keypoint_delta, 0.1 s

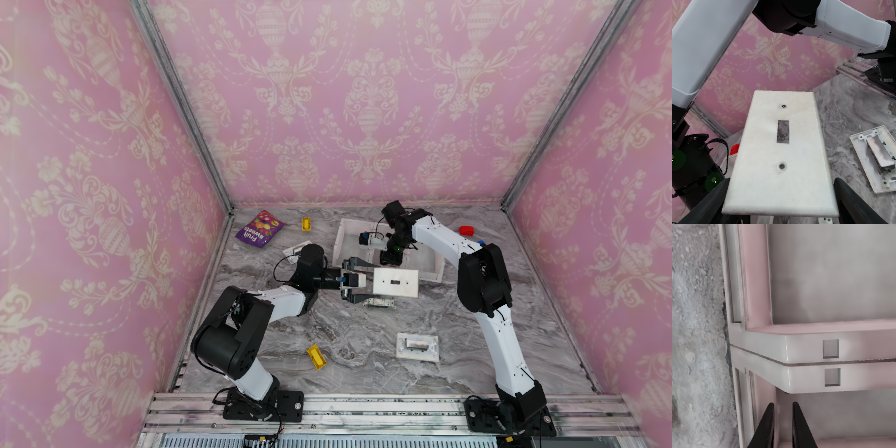R 135 845 562, -30 95 8, 24 0 97, 11. L 85 693 398, 100 8 -2, -6 51 -86, 71. Camera 897, -2 76 65, 100 3 0

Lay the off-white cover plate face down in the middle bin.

R524439480496498518494495509 L508464491505469518496471464
